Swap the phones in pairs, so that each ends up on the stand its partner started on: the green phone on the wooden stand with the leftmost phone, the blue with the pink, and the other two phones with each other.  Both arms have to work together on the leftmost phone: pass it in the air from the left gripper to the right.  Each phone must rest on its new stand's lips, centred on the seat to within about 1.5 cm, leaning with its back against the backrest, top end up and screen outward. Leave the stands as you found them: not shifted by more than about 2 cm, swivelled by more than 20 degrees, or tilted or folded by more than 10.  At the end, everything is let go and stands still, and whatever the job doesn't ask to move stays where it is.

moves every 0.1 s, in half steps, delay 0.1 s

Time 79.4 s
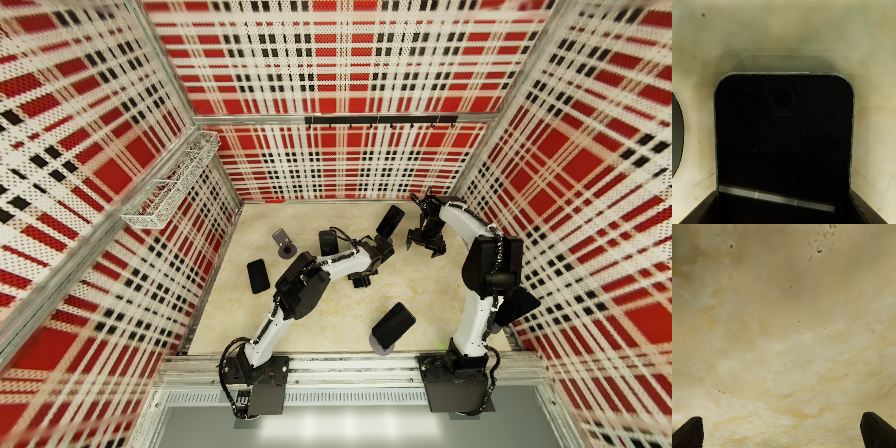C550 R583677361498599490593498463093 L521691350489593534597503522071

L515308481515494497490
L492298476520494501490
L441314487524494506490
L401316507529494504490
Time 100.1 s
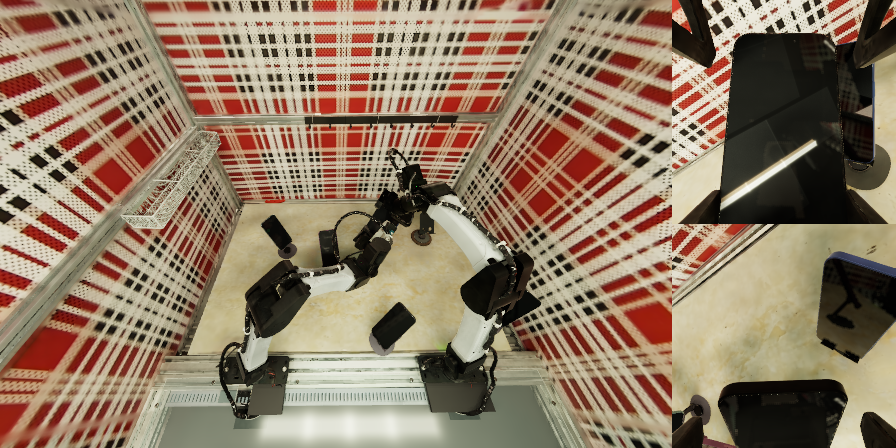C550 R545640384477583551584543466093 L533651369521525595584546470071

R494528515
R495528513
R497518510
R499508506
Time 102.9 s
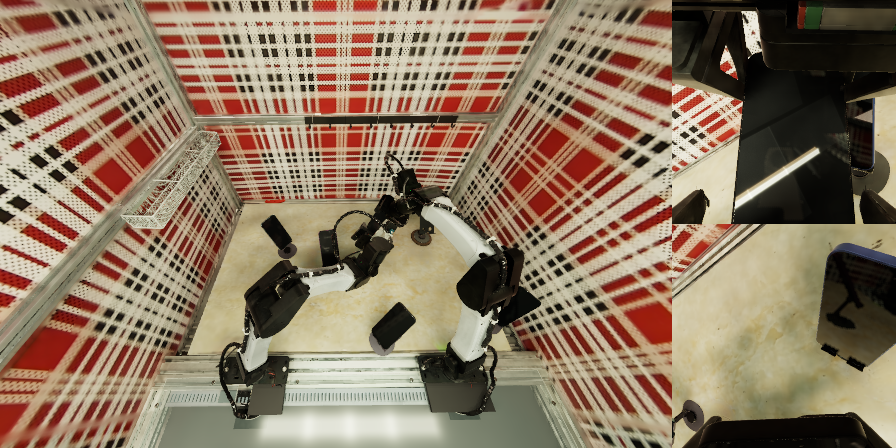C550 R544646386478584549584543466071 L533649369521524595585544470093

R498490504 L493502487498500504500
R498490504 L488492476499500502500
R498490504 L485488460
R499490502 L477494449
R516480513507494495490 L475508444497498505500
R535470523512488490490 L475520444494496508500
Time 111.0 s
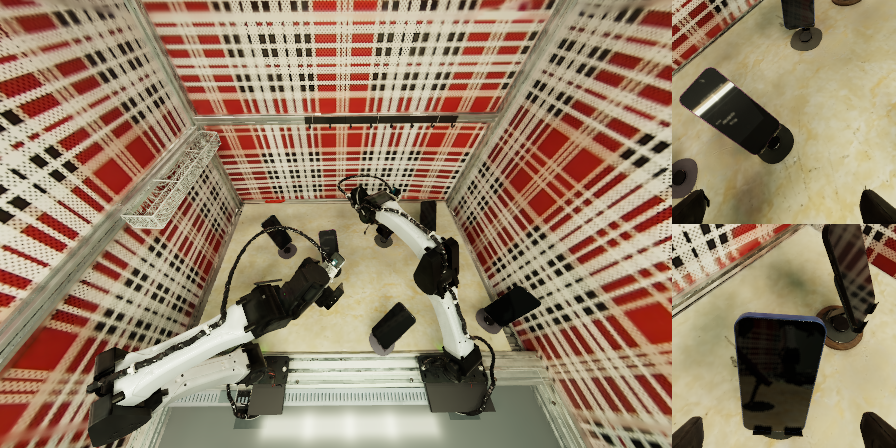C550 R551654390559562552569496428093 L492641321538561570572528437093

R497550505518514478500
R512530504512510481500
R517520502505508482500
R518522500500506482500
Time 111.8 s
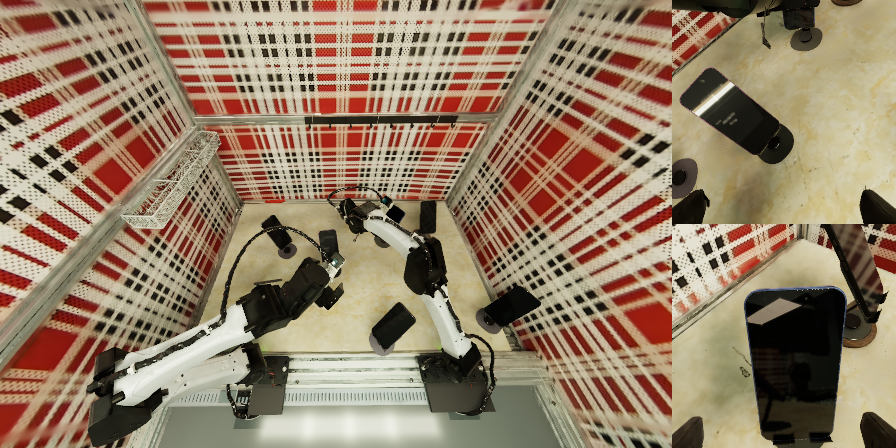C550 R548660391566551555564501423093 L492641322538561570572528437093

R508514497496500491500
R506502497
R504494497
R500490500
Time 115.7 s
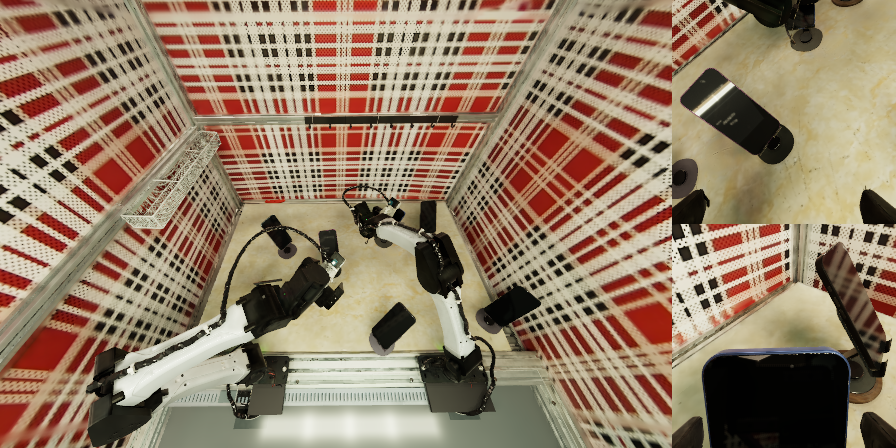C550 R561663398572533561564500423093 L492641322538561570572528437093

R495504502
R495504502
R496504503
R496504503
R497502501
hold
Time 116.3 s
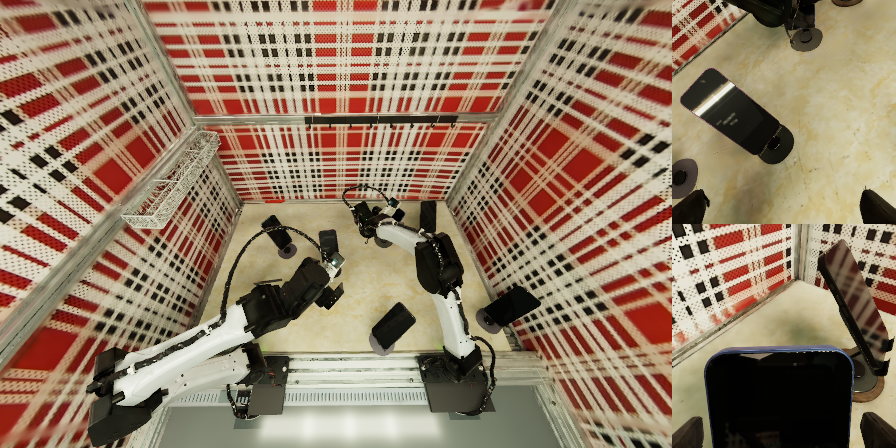C550 R560663398572534561565500424093 L492641322538561570572528437093

hold
hold
hold
R500500500500500500460 L489480487
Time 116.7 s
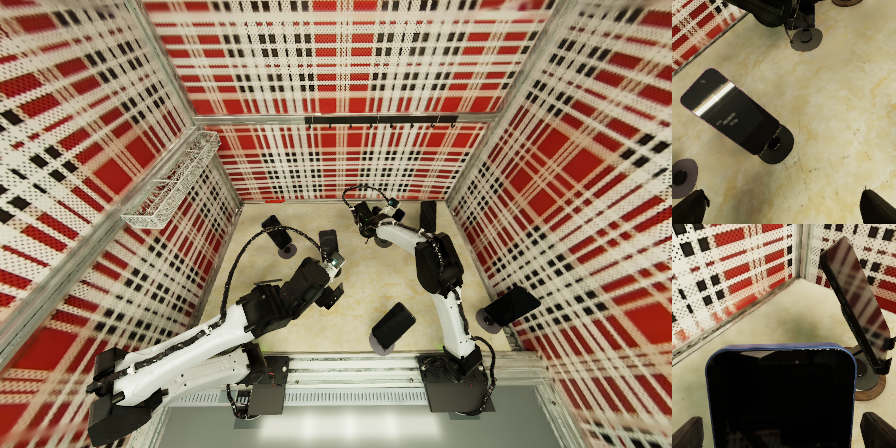C550 R560663398571534561565500424093 L492641322538561570572528437093

R500500500500500500460 L479462475499500497500
R500500500500500500460 L458444455494502499500
R500500500500502500460 L440438439488502501500
R500500500500502500460 L423438423479502505500
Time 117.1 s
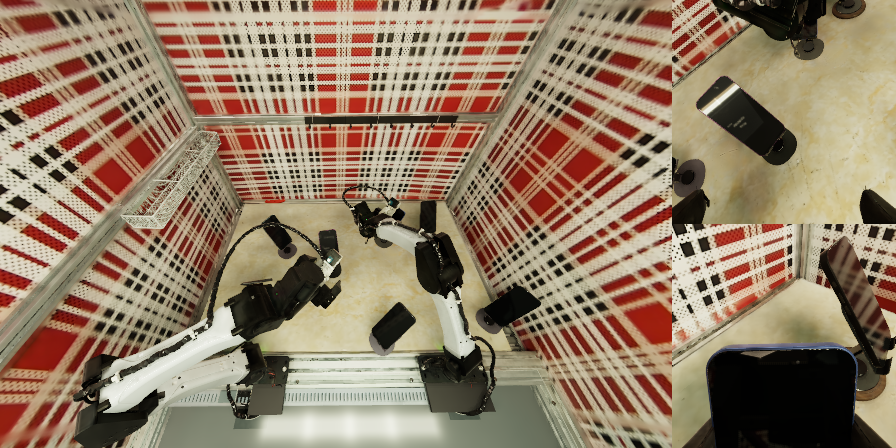C550 R560663398571534561565500424071 L490632320539558571574526438093

R500498500500500500460 L411448415470504509500
R502472501502500501490 L414464419464504513500
R501446503503500504490 L423480423460504515500
R498434490497496510490 L441502435462504516500
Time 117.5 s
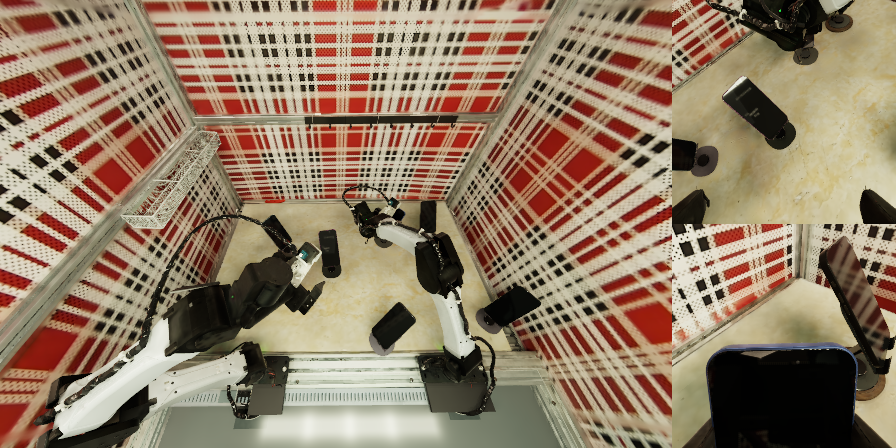C550 R560663398571536561565499424071 L478614309543561567574519435093

R494424477494490515490 L453514448465502515500
R479454441484484526490 L470532462472502515500
R460490413475478534490 L481536472477502513500
R449540387462476539490 L489534478484504510500
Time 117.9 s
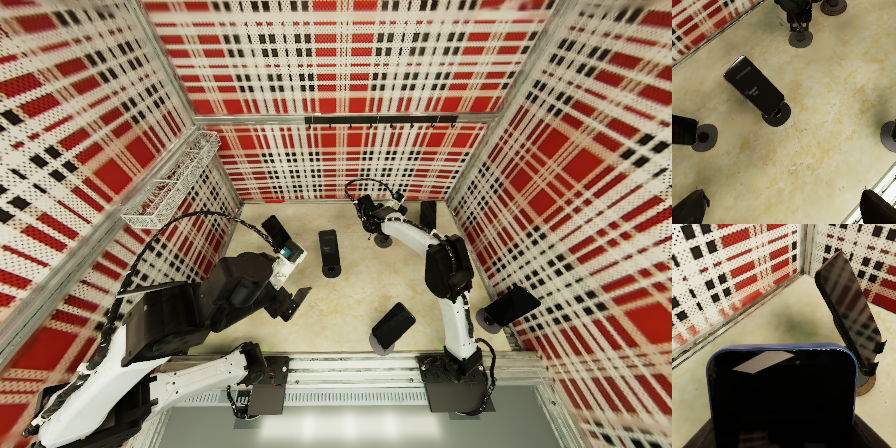C550 R560653392563546562569503428071 L473612305541568561573515434093

R433576374454472541490 L493526483487502507500
R428592371449476541490 L496522486488502505500
R432592372448480543490 L496522486488502505500
R434588377446486542490 L497518489491502504500
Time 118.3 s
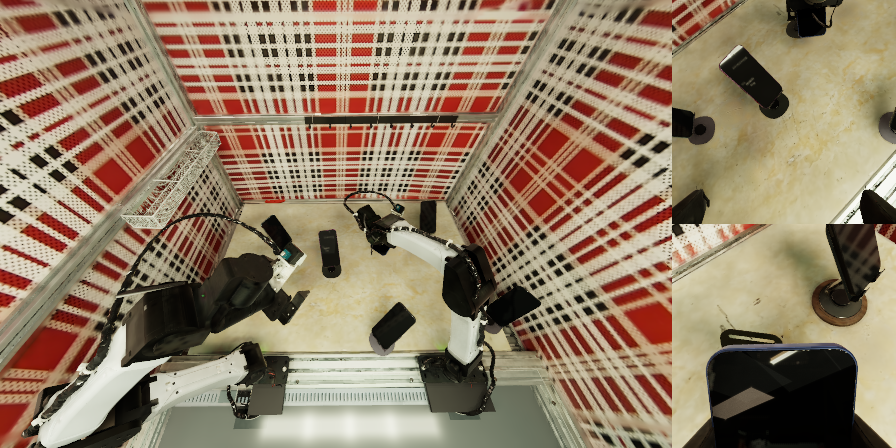C550 R552662375546568557577501436071 L472613304540570559573514433093

R435590375445488541490 L499514493494502503500
R432590380443492540490 L499510497
R428590383442494537490 L500508500
R438594407452496531490 L500506500
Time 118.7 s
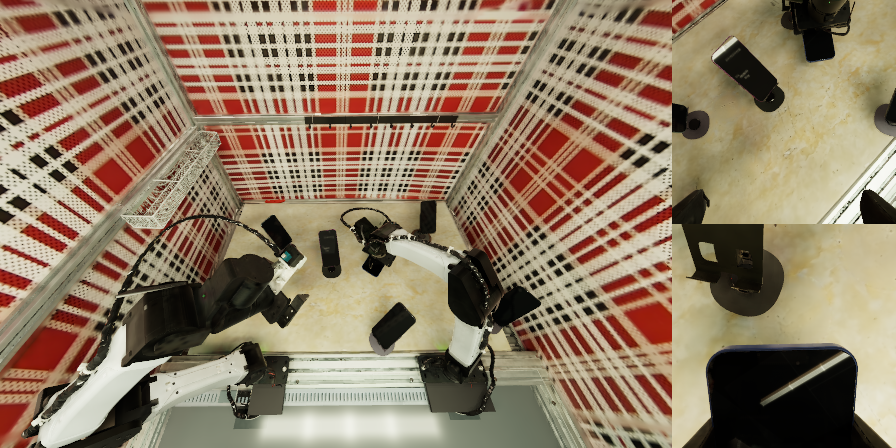C550 R541676356525590536581501441071 L472615302540572556572513432093

R449604426460498524490 L500506500
R470606450473500513490 L500504500
R482602470481500506490
R489584483488500501490
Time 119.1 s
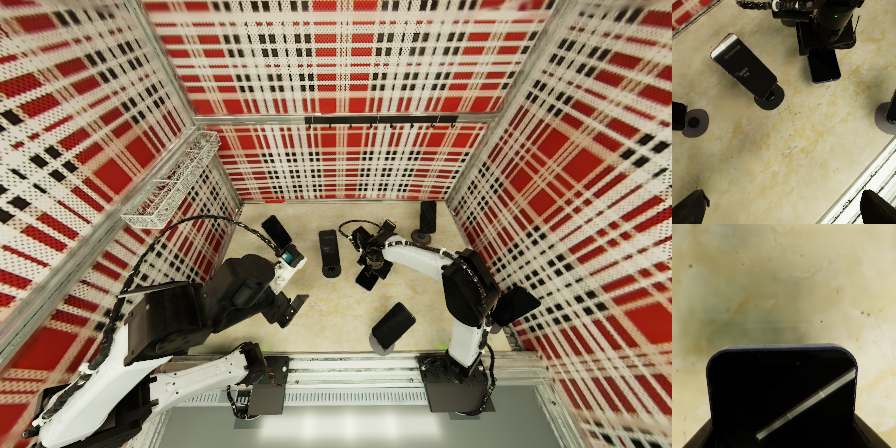C550 R537685349516596524581501442071 L472615302540573556572513432093

R491568486491500500490
R492550489494500499490
R495540488492500498490
R497538485493498496490
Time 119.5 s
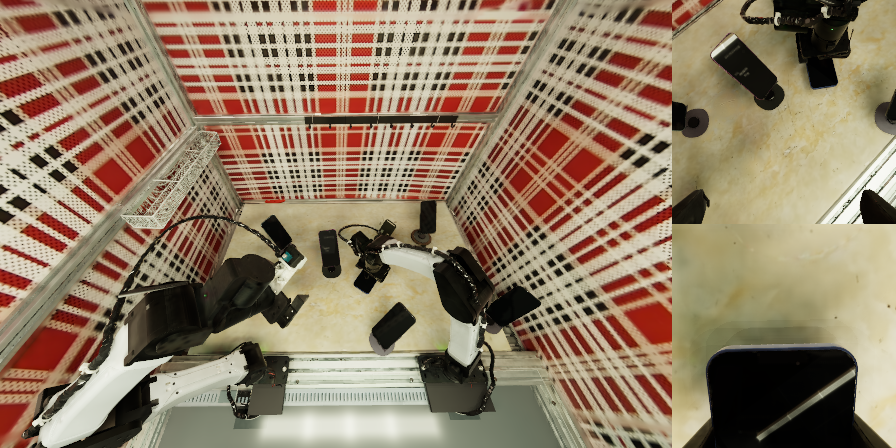C550 R536691349514596523581503441071 L472615302540573556572513432093

R499538484491498495490
R500536482491498495490
R500536482489498494490
R501532485491500495523
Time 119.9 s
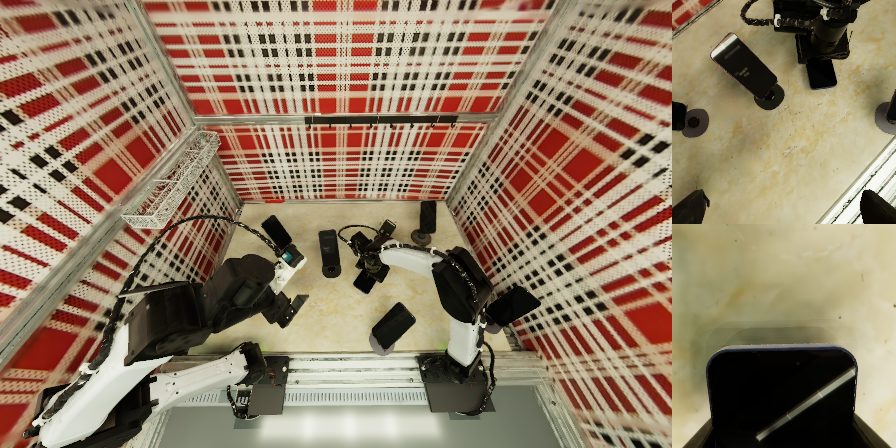C550 R535692348514596523581502441071 L472615302540573556572513432093

R501520489495500497523
R501506494498500499521
R502502496
hold
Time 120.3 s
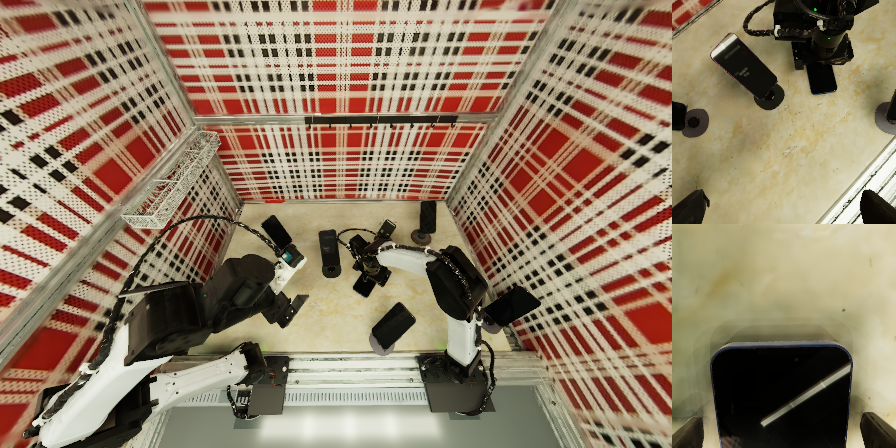C550 R535695347516597520581499442093 L472615302540573556572513432093

hold
R499472502
R495446504504500502500
R489412508508492502500
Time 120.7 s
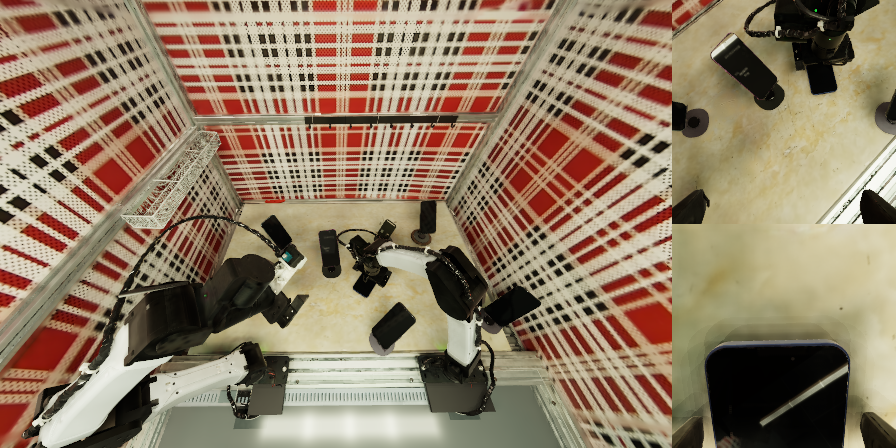C550 R536695346516597519581498442093 L472615302540573556572513432093

R478380511516484504500
R463366514526468502500
R453368516535456498500
R444384520539448491500
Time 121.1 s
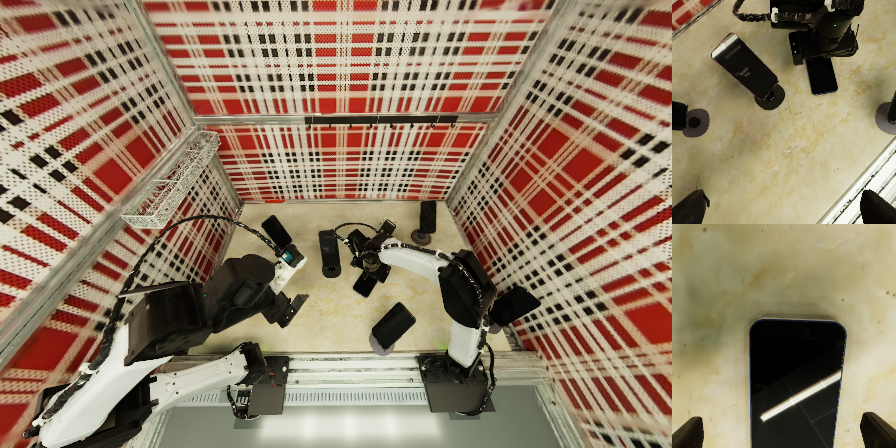C550 R531683347512596526586503449093 L472615303540573556572513432093

R439396526541446487500
R428396539545446488500
R418388548549448489500
R403380555552450491500
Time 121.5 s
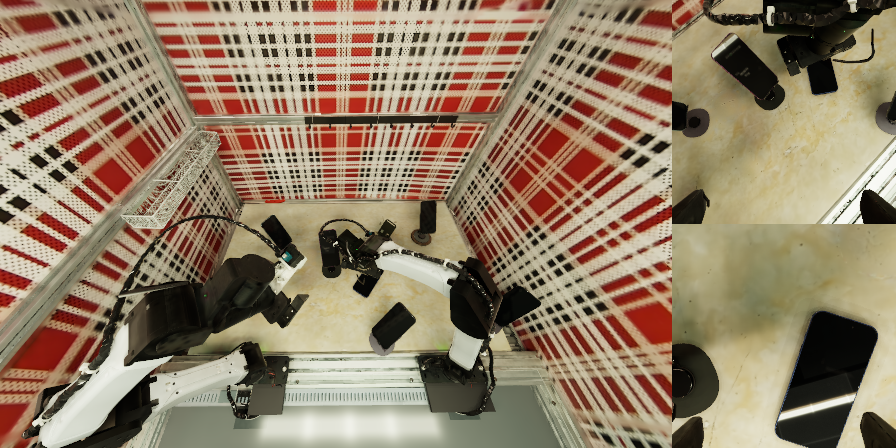C550 R519671348506590544598504478093 L472615303540573556572513432093

R392378559557450491500
R389392557553456489500
R391414556549460488500
R412440546541472487500
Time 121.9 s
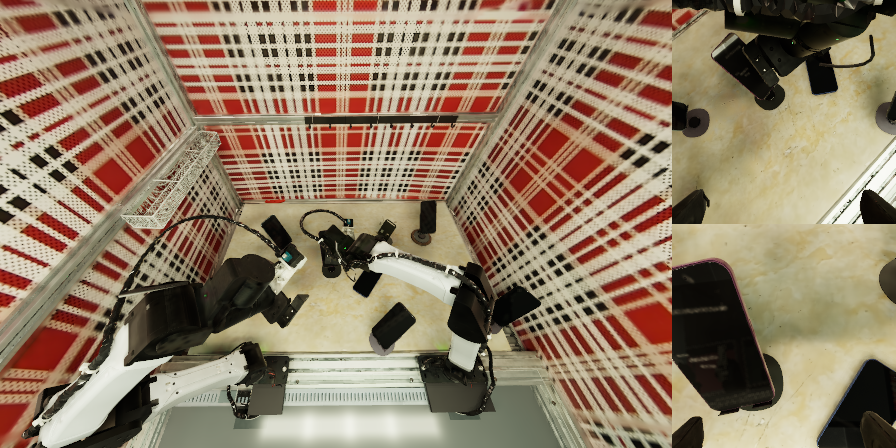C550 R503657352495579561600505502093 L472615303540573556572513432093

R434454540532480490500
R461460531525488495500
R478462529521494500500
R489464526517500502500
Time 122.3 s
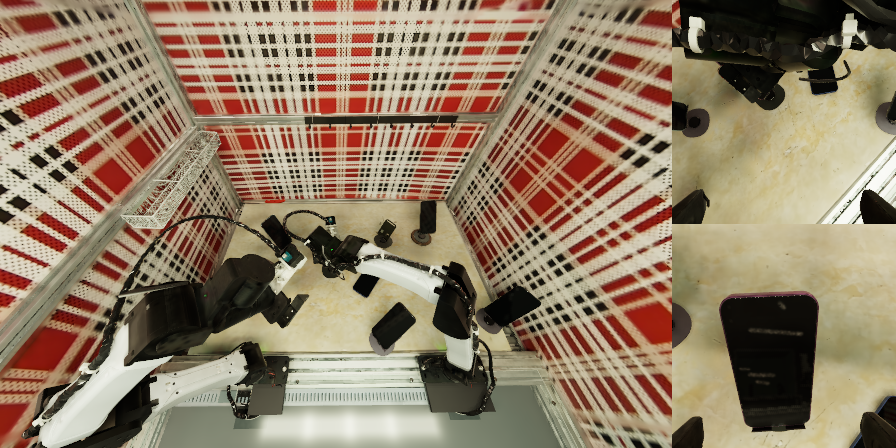C550 R493655355492574567599498515093 L472615303540573556572513432093

R491466522514502503500
R492468520513502505500
R492468520513502505500
R491472518512502504500
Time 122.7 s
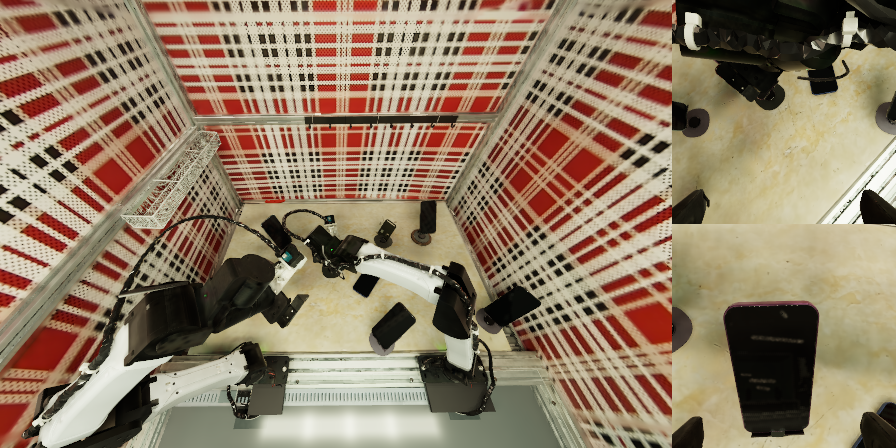C550 R493654356492572569599497515093 L472615303540573556572513432093

R493478512507502504500
R496488507
hold
R502506501
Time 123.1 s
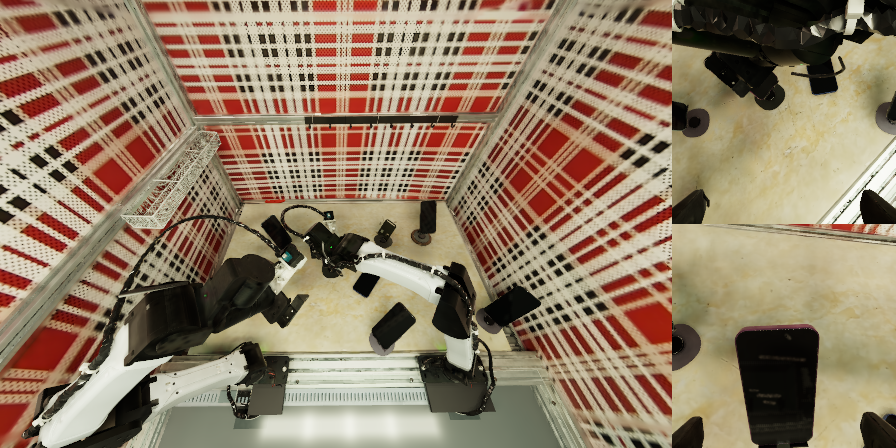C550 R492650358491568572599498514093 L472615303540573556572513432093

R500506500
R501506498
R503502499
R503500499
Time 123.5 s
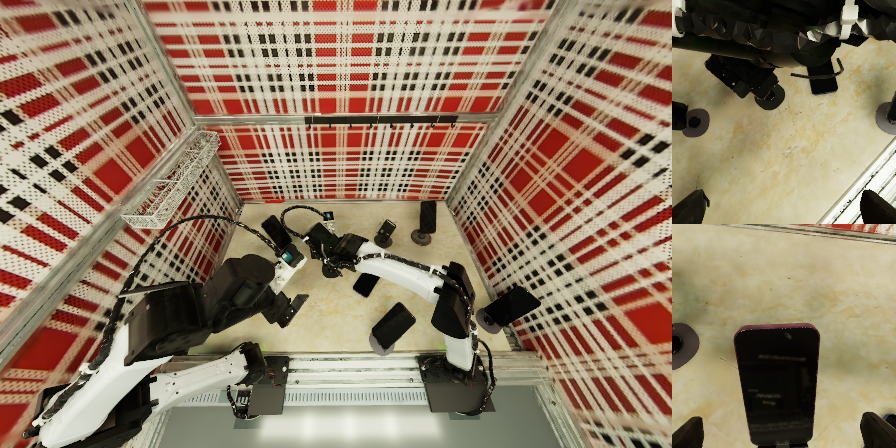C550 R492651358491569572599498514093 L472615303540573556572513432093

hold
R498500508505498503500
R494500515511498506500
R492510523515498506500
R492518528518498505500
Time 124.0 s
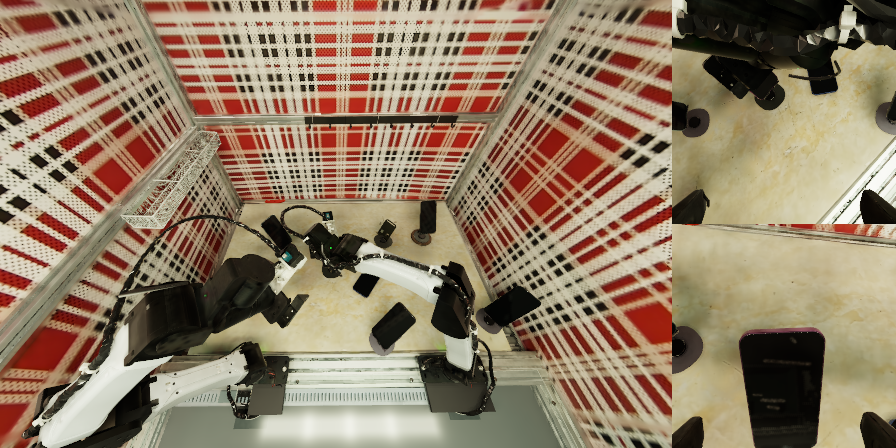C550 R490652359489566574599499516093 L472615303540573556572513432093

R493516535521498507500
R494514542521498507500
R497516544517500507500
R499516545513500505500
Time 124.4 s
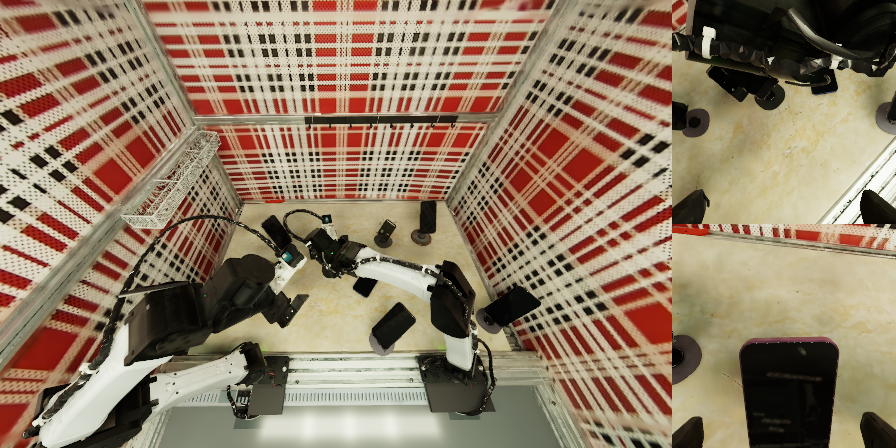C550 R489655362487561578599499517093 L472615303540573556572513432093

R499518531508500502500
R501518519
R503514508
R504512505
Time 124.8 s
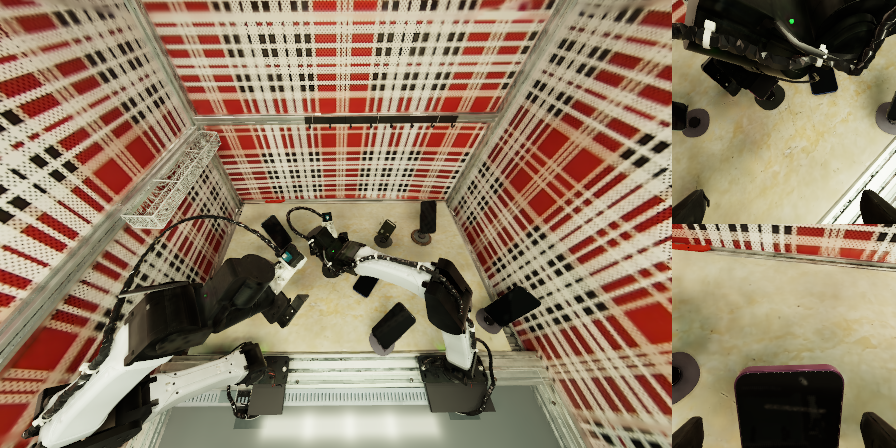C550 R489656367486557581599500517093 L472615303540573556572513432093

R505512503
R505514503
R506512501
R505508503
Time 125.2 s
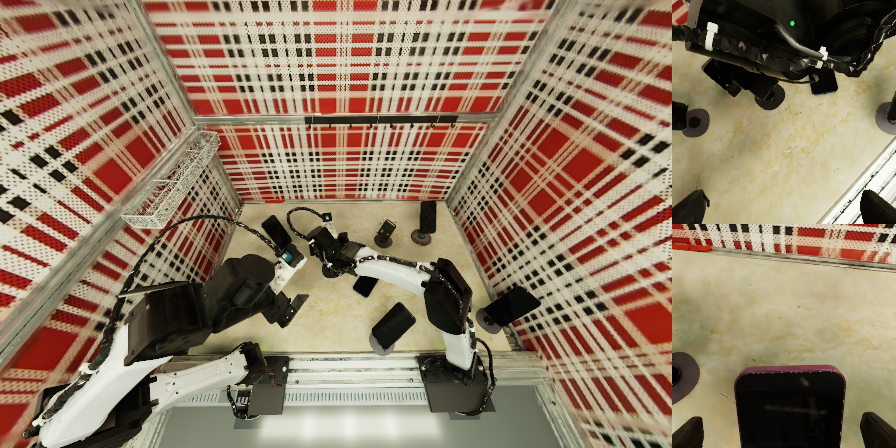C550 R489656367486557581598500517093 L472615303540573556572513432093

R499504511502502501500
R493502517
R491506522
R491504527
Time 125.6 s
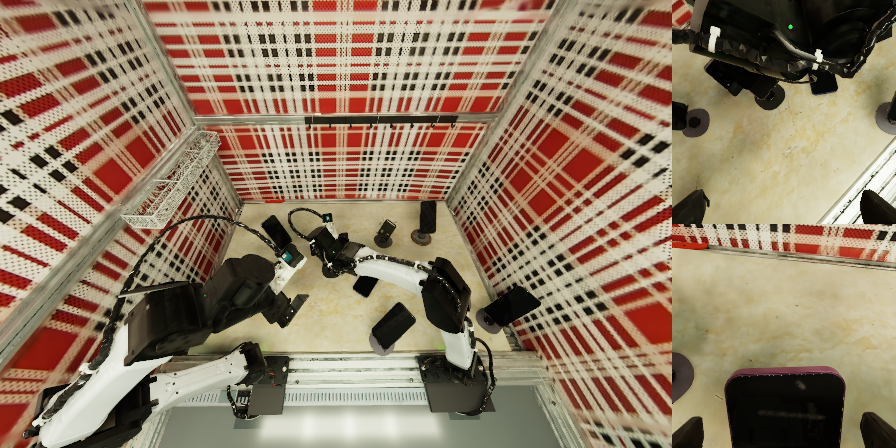C550 R489659368487557581599499517093 L472615303540573556572513432093

R491498527
R490494524502498505500
R487486516503498506500
R484482510501496507500
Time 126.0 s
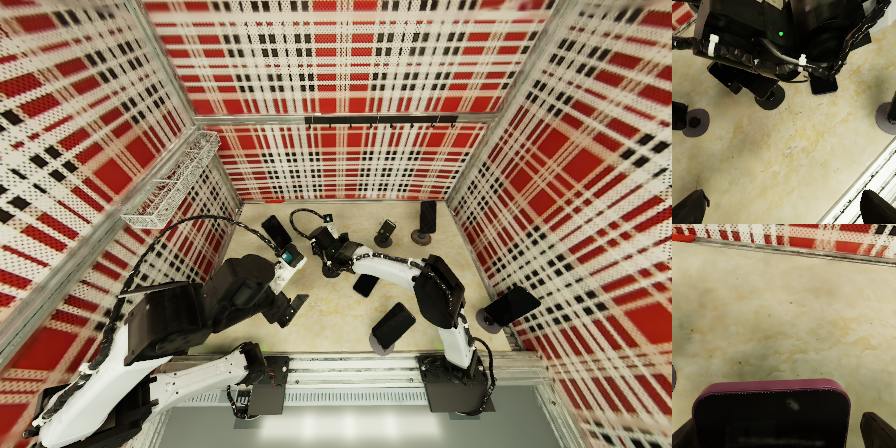C550 R490663371489558581599497515093 L472615303540573556572513432093

R482480504501496507500
R483478502501496507500
R483480502501496507500
R483480502501496507500
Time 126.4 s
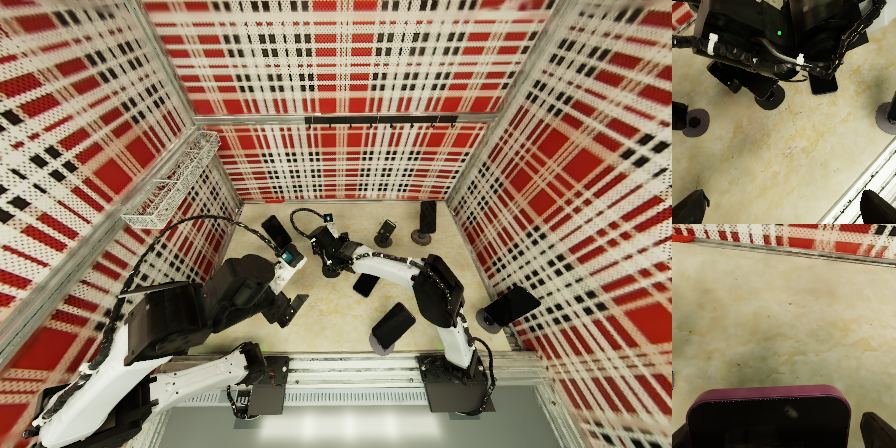C550 R490663372489558581599498515093 L472615303540573556572513432093

R486484501502498505500
R491492500
R496500498
R496502498
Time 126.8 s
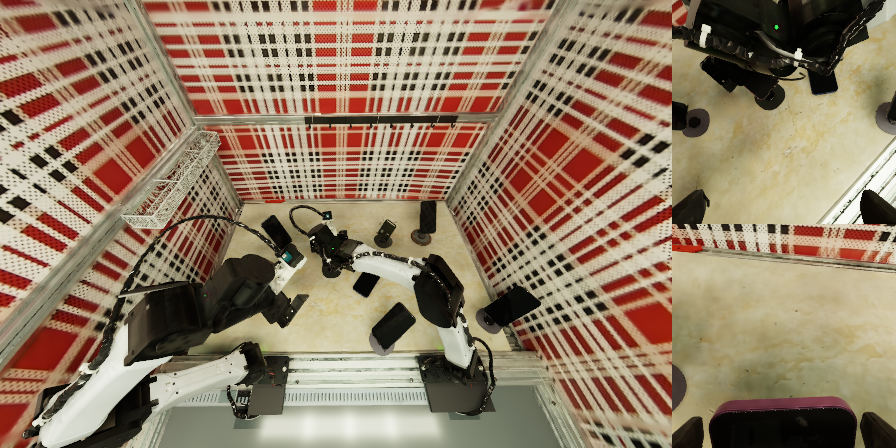C550 R489661373487557581599500516093 L472615303540573556572513432093

hold
hold
hold
hold
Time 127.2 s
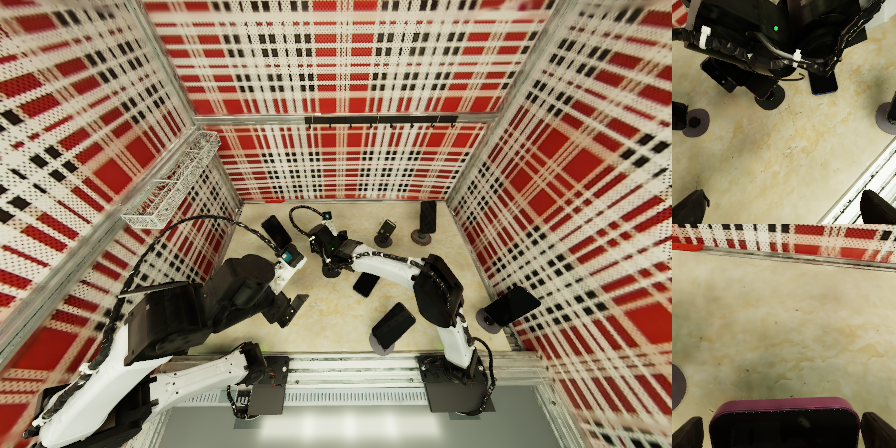C550 R489661373487557581599500516093 L472615303540573556572513432093

hold
R501500498500500500460
R503500499500500500460
R503500499500500500460
R503500499500500500460
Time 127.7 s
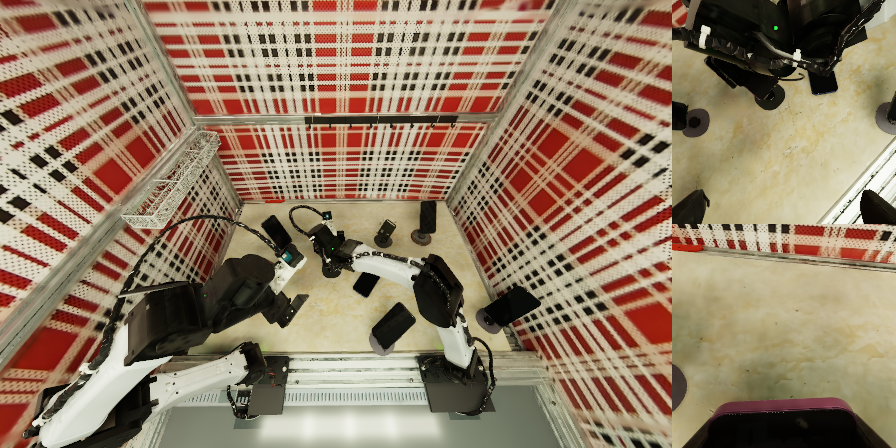C550 R488661373487557581599500516071 L472615303540573556572513432093

R501500498500500500460
R501500498500500500460
R502482501
R500464504
R514432512497506501490
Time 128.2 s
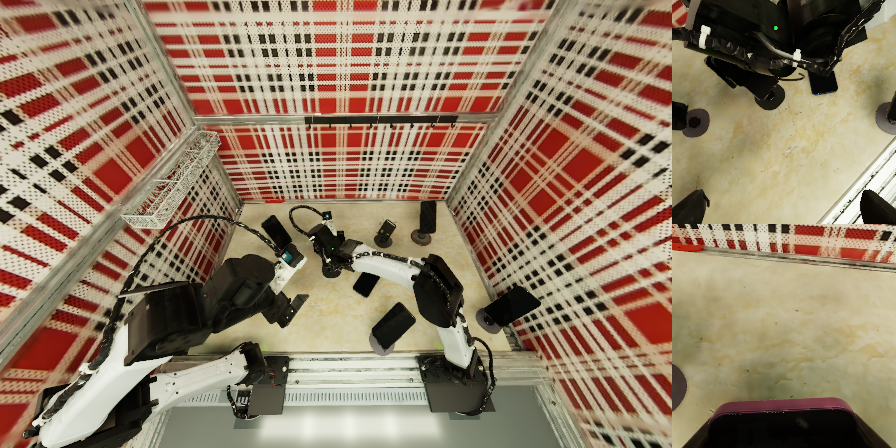C550 R489661373487557581599500516072 L472615303540573556572513432093

R526404520497512505490
R566408512495530506490
R607432502490546506490
R642456489487558502490
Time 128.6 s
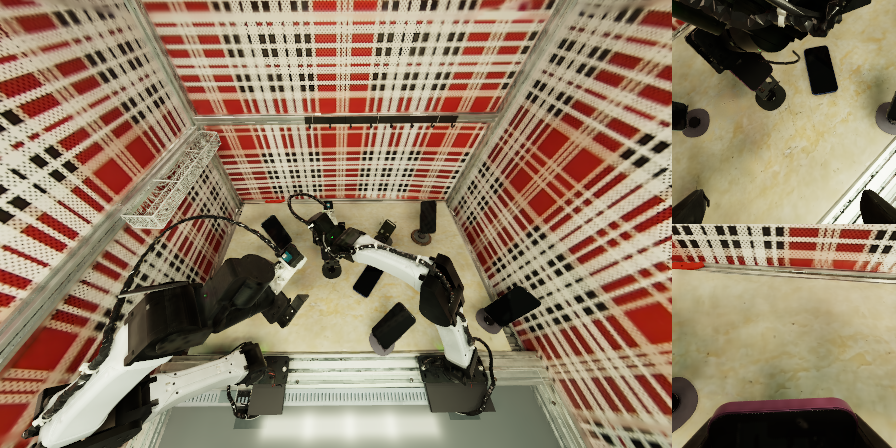C550 R492651375492560579600502508072 L472615303540573556572513432093

R657448481490566502490
R658430484499572502490
R656424487506574501490
R654426491513574498490
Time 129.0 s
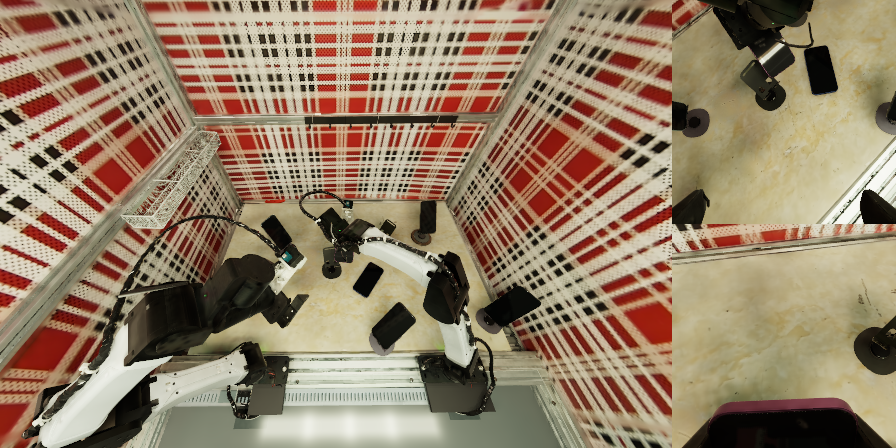C550 R512651374517567572598500478072 L472615303540573556572513432093

R657434490514574494490
R654438495518572491490
R648444499522572489490
R633458505522566484490
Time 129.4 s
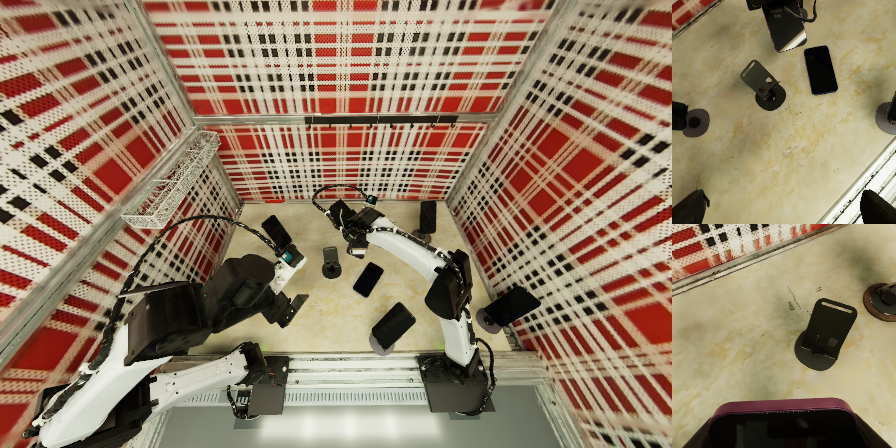C550 R529646374537565567587502450072 L472615303540573556572513432093

R621476507520560479490
R597494506514546478490
R580502502509536475490
R556490498507522479490
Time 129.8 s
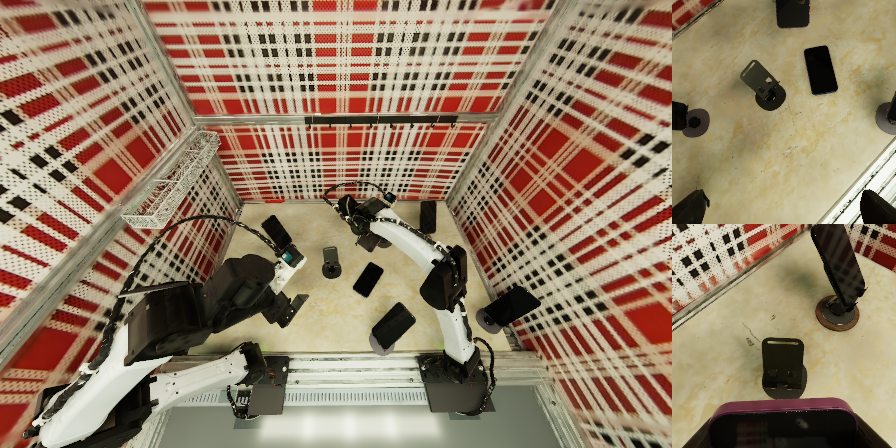C550 R543645377556559558570504429072 L472615303540573556572513432093

R539480495508514481490
R529474493507508483490
R526474493506506485490
R525474495504504484490
